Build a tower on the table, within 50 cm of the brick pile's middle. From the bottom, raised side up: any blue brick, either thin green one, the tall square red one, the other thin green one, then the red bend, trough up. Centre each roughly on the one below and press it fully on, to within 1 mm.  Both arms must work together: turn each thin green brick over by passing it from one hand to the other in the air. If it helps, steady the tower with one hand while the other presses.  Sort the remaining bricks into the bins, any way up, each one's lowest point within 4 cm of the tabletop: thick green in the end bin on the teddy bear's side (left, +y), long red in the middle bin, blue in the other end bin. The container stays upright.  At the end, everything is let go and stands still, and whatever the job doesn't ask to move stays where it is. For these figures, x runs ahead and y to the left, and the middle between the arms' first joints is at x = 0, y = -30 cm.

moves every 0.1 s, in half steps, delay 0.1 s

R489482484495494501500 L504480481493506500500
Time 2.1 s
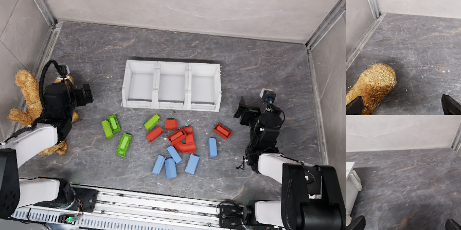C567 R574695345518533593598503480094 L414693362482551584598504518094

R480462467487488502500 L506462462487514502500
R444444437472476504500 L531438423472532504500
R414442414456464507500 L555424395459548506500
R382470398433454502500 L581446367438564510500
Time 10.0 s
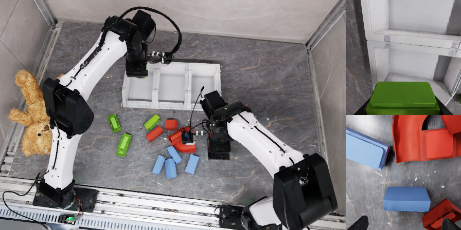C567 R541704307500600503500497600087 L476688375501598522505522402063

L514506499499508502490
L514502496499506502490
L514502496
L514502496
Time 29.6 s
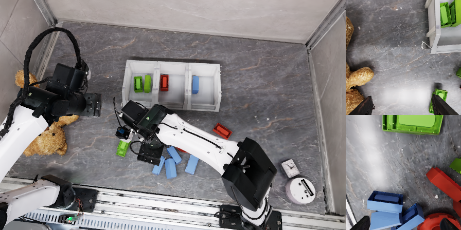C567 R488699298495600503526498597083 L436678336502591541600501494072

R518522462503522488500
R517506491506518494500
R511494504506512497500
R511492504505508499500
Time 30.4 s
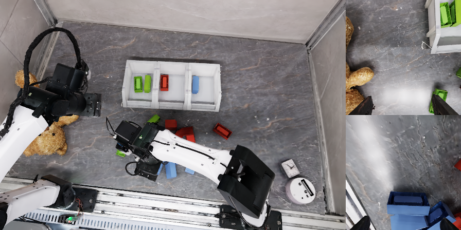C567 R489703291500600503535497594083 L436678336502591541600501494072

R511502497
R509502496
R506502497
hold
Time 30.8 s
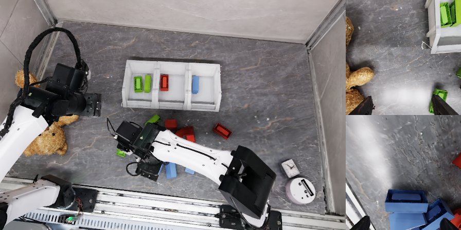C567 R490703291502600504535495593083 L436678336502591541600501494072

hold
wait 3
R501518503
R501538505499502502500
R501554505
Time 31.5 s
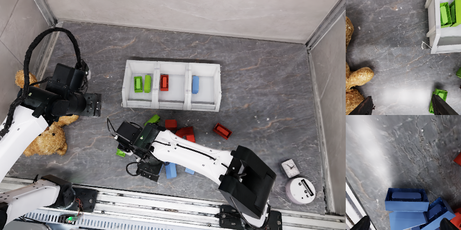C567 R491704290503600504535496593083 L436678336502591541600501494072

R495560509
R487556511
R484554511
R485548510
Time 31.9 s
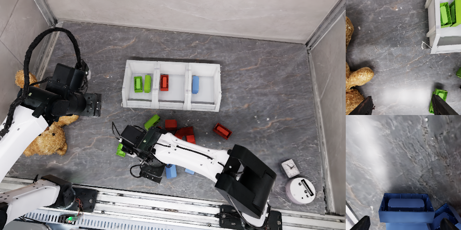C567 R492710290503600504536495593083 L436678336502591541600501494072

R489546507
R491536507
R492530505
R495526504498500499466
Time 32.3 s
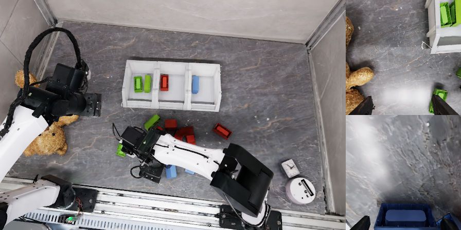C567 R491713291501600505536495593083 L436678336502591541600501494072

R496524502497500498466
R499522502497500498481
R497520501497500498487
R499498502497500498488
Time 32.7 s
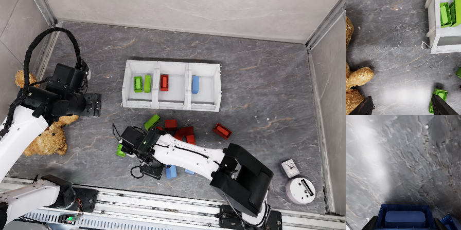C567 R491713291501600505536495593063 L436678336502591541600501494072

R499476502497500498488
R510440522498500499490
R519406542502498501490
R546396579507498504490
R569394603510494506490
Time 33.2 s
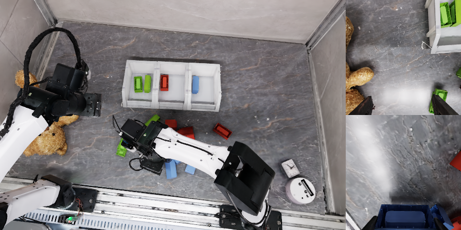C567 R492706295501600505538495593063 L436678336502591541600501494072

R584408622515492506490
R587424633519488504490
R586440634521484503490
R581446638525482501490
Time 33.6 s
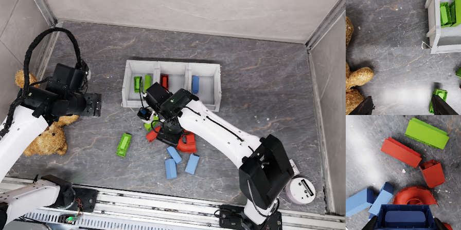C567 R505693316498599511541491591063 L436678336502591541600501494072

R581454643526482499490
R577460648528482496490
R578478651526482492490
R579494653524484486490
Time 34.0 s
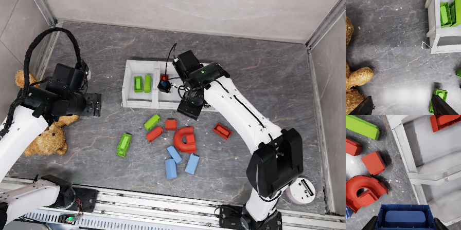C567 R520685338496597524539479590063 L436678336502591541600501494072

R576504654523486485490
R573508655522486487490
R557514627518488490490
R543522600514490492490
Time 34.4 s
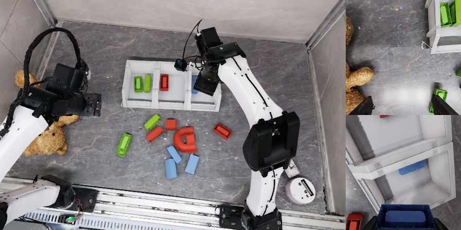C567 R534686360501595533536469588063 L436678336502591541600501494072

R519518558509490493490
R500508535508490495490
R491500523507492500490
R490498522507494500490
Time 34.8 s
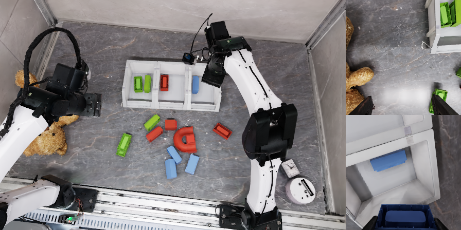C567 R540689367504594534533466588063 L436678336502591541600501494072

R491498520507496500490
R491498520506496501490
R492500518504498500490
R493504512
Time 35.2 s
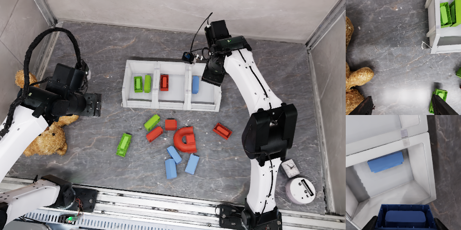C567 R540688369503593536532465588063 L436678336502591541600501494072

R495506504
R497504498
hold
hold
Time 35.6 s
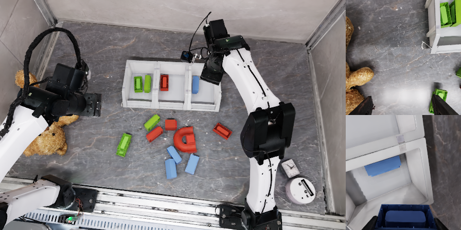C567 R539689370503593537531464588063 L436678336502591541600501494072

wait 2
R497538501 L529512498494490494500
R494574503 L558524497489482491500
R492594502 L606542493477456484500
R491590504 L637546493472430481500
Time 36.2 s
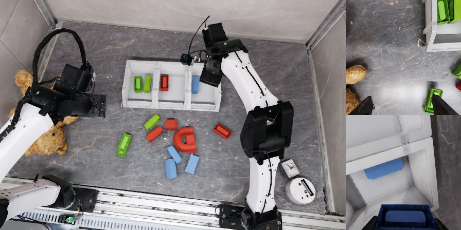C567 R538695370503593536531465588063 L442682335502593536600499496072

R491566511 L653542497472402484509
R495548513508502502490 L653540497475382487509
R496532511505502503490 L641550497483376497505
R499526506 L627562494487376506500
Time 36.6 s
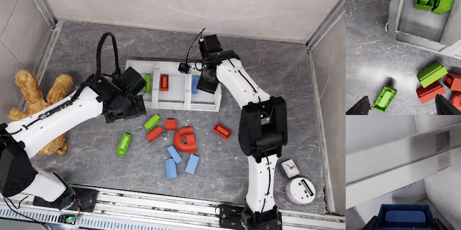C567 R537705370503593536530465589063 L469692334498598519595495532080

R500518504502502501507 L585564494494400510500
R500516500 L546562497497422512500
R501514494499502502514 L505532499503448511500
R502514492497502501507 L491506504504466509500
